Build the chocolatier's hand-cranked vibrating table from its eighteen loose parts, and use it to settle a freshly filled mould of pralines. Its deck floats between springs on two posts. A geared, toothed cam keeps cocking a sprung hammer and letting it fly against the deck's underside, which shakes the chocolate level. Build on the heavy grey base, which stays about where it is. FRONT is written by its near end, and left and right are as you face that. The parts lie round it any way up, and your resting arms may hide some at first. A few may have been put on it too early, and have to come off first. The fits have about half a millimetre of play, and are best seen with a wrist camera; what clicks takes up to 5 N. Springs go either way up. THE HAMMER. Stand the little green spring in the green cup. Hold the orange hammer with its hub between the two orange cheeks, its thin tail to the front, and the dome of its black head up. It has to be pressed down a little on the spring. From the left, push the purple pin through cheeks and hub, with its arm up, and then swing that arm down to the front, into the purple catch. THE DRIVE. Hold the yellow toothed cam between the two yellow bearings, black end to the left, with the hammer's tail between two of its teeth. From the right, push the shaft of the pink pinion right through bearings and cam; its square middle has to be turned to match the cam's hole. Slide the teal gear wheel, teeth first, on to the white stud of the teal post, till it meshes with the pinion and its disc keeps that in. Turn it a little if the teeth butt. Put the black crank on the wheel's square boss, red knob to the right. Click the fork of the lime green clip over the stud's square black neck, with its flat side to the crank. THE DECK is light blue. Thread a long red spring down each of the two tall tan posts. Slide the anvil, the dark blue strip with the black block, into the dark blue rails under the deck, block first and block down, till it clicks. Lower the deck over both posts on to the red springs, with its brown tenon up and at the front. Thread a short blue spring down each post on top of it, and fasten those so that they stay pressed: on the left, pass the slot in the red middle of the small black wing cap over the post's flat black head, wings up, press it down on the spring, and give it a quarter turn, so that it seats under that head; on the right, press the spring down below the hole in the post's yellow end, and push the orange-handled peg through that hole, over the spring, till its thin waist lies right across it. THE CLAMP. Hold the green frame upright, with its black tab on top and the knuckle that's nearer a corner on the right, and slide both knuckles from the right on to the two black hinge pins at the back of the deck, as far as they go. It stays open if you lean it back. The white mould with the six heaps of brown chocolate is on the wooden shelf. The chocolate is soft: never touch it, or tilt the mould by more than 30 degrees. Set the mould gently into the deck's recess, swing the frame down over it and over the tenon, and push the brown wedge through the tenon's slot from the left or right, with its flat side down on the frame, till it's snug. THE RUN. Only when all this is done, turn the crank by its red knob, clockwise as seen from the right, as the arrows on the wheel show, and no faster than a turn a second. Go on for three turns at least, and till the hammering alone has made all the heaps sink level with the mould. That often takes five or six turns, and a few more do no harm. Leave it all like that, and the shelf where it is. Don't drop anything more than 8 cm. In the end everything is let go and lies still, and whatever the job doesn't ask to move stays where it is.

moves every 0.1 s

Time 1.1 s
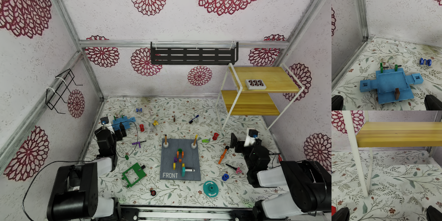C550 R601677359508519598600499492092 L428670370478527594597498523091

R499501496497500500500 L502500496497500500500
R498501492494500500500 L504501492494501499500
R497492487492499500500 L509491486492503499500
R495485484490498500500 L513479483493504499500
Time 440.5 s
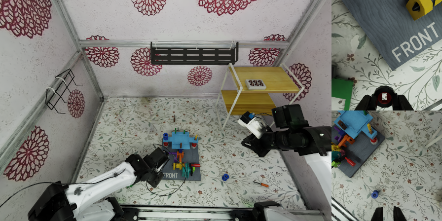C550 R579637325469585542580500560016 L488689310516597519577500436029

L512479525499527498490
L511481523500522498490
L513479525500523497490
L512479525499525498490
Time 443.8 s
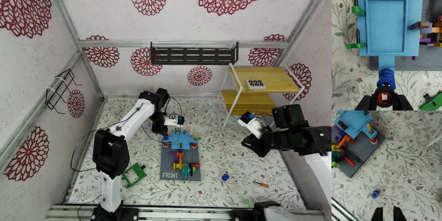C550 R579637325469585542580500560016 L500667356526597501495502400029

L505504498497500496490
L504503498498500497490
L503502499
L502502500
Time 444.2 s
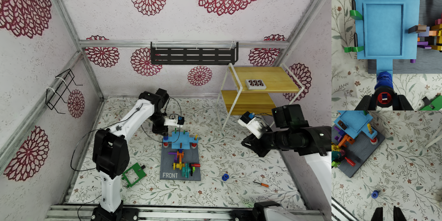C550 R579637325469585542580500560016 L501668356528596499495500400029

hold
hold
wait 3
L499502500
L499505501
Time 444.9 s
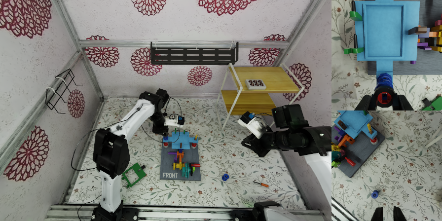C550 R579637325469585542580500560016 L501669356529596498495500400029

L499506501
L499506501
L500507501
L500507500
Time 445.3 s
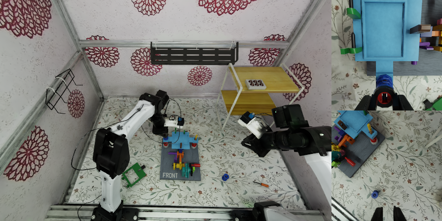C550 R579637325469585542580500560016 L501670356529596498495500400029

L500508500
L501508500
L501507500
L501506501
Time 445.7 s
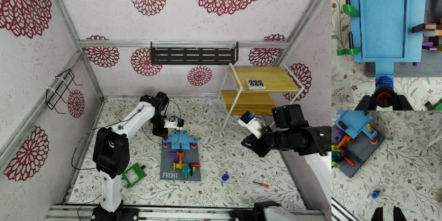C550 R579637325469585542580500560016 L501673356529596498495499400029

L501507500
L500505500
L500504500
hold
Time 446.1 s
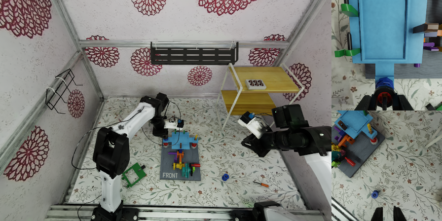C550 R579637325469585542580500560016 L501675356529596498495499400029

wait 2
L501501500501494499490
L501501499501487499490
L501501500500481499490
L501500500500476500490
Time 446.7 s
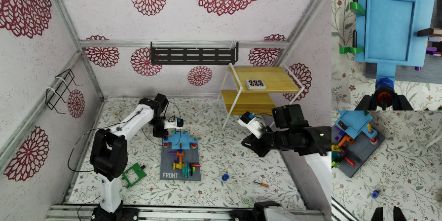C550 R579637325469585542580500560016 L501675356531595502506500400029

L500500501499473501490
L499500501500472501490
L499500501500472502490
L499500500500472502490
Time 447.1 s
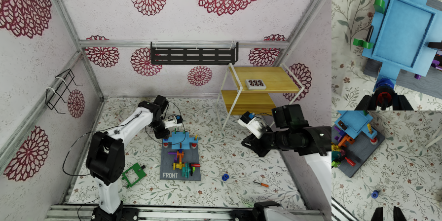C550 R579637325469585542580500560016 L501675356530595509531499405029

L499500500500471502490
L499500500500471502490
L499500500500471501490
L499500500500471501490
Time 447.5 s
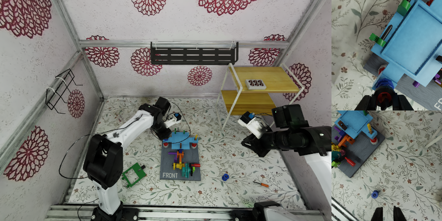C550 R579637325469585542580500560016 L501675356526595516555499416029

L499500500500471501490
L499500500500471501490
L499500499500470501490
L499500499500470501490
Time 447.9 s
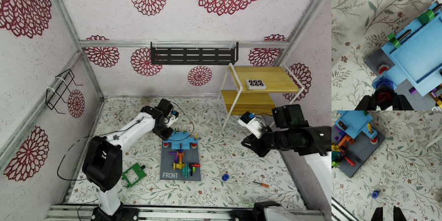C550 R579637325469585542580500560016 L501675356522595522573499432029

L499500499500470501490
L499500499500471500490
L499500499500471500490
L499500499500471500490
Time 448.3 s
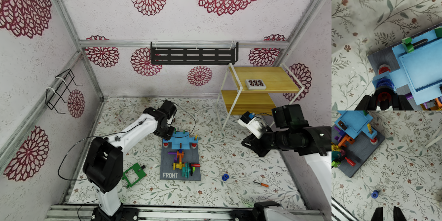C550 R579637325469585542580500560016 L501675356514595527590499457029

L499500499500471501490
L499500499500471501490
L499500499500473501490
L499500499500475501490
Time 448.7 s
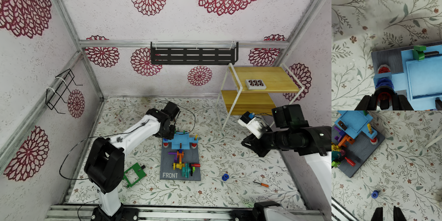C550 R579637325469585542580500560016 L501675356507595530598498482029

L499500499499482502490
L499500499499489502490
L499500499499494502490
L500500499500497502490
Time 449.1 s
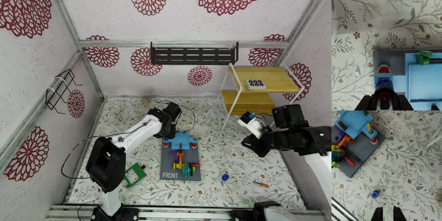C550 R579637325469585542580500560016 L501675356505595530600497492029

L500500499500498503490
L500500499500498503490
hold
hold
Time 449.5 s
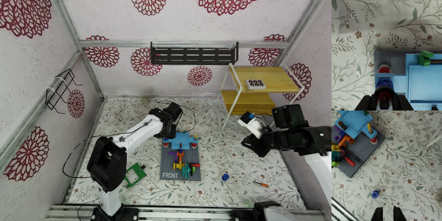C550 R579637325469585542580500560016 L501675356503595531600499494029

hold
hold
hold
hold
L499500501500502499514
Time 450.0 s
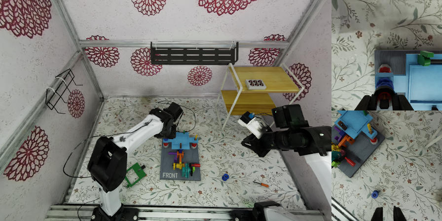C550 R579637325469585542580500560016 L501675356502595531600500495029

L498499502501502498509
L498499502501502498508
L498499502501502498500
L499498503501502498500
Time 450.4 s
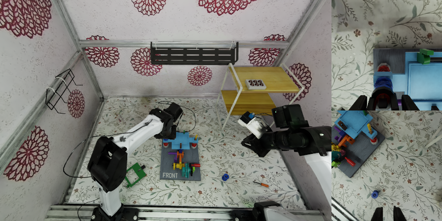C550 R579637325469585542580500560016 L501675356503596529600499493038

L498498503
L498498503
L497498504
L498497504
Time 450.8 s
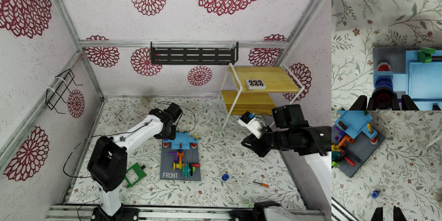C550 R579637325469585542580500560016 L501676355503596529600499492038

L499496504503500499500
L501495503503500498500
L501495502
L501494501
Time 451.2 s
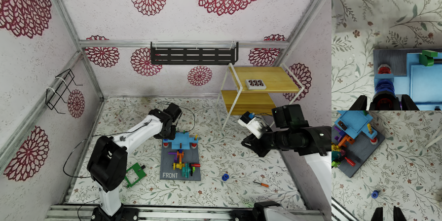C550 R579637325469585542580500560016 L501676356504595529600498492038

L500493501
L500494500
L500496500
hold
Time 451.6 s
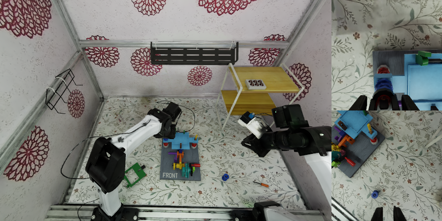C550 R579637325469585542580500560016 L501674356505595531600497492038

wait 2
L497501497498496502500
L495501495496492504500
L496500495495488504500
L497498497495486505500
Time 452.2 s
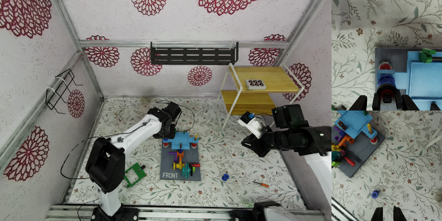C550 R579637325469585542580500560016 L500673356503595530600497498038

L500500502496485504500
L502505502496486504500
L501508500496490504500
L499507499497493504500
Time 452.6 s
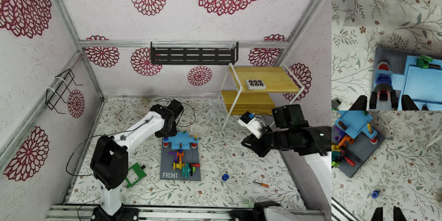C550 R579637325469585542580500560016 L501672356500596528600497509038

L498507499498496504500
L499506501498497504500
L500506501499498504500
L500506501499499504500
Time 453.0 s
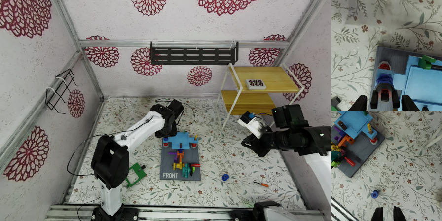C550 R579637325469585542580500560016 L500672356499596527599498511038

L500506501499499503500
L499504500
hold
hold
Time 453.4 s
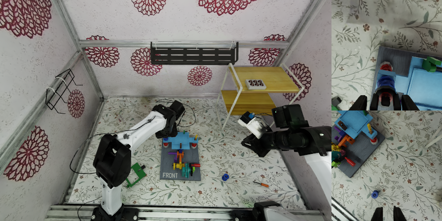C550 R579637325469585542580500560016 L500674356496596526599501512038

hold
hold
L501499500500500500462
L501499500500500500462
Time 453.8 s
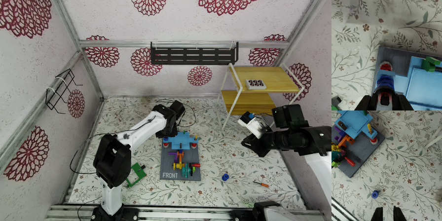C550 R579637325469585542580500560016 L500673356496596526599501512029

L500500501500500500472
L500500501500500500472
L500500501500500500472
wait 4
L500501501
L500502501500501500490
L499502501500507500490
L499502501500512500490
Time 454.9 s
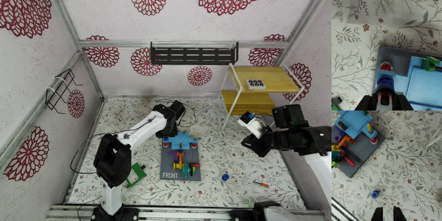C550 R579637325469585542580500560016 L500673356496596526599501510029

L500502501500515500490
L500502500501516499490
L500502500501512498490
L500501499500508498490
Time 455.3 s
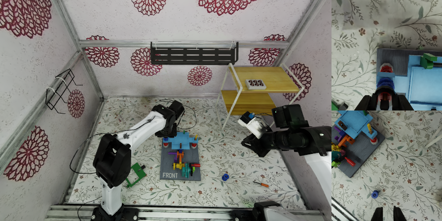C550 R579637325469585542580500560016 L501674357498596527600503498029

L500499498500505498490
L500500497500503497490
L500500498500502497490
L500500497500502497490
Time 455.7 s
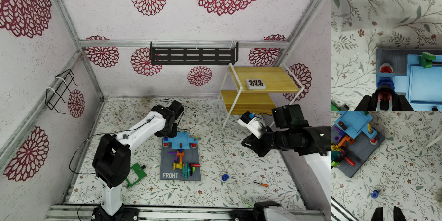C550 R579637325469585542580500560016 L501674357499596527600502496029

L500500498
L500500498
L500500498
L500500498
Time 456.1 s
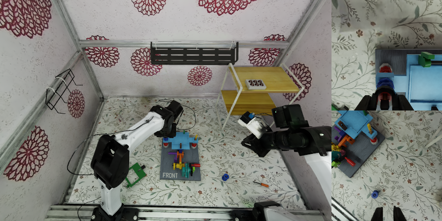C550 R579637325469585542580500560016 L501674357501596527600501494029

L500500498
L500500498
L499500498
hold
L499500498
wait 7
L500500499500500500514
L500500500500500500509
L500500501500500500508
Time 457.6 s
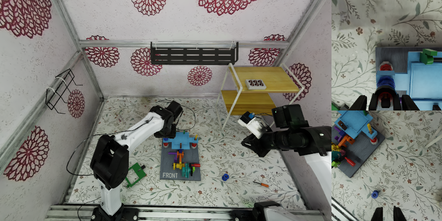C550 R579637325469585542580500560016 L500675356501597526600501494038

L501498503
L502497505
L502497505
L503497505
L503497505
L503497505
L503497505
L503497505
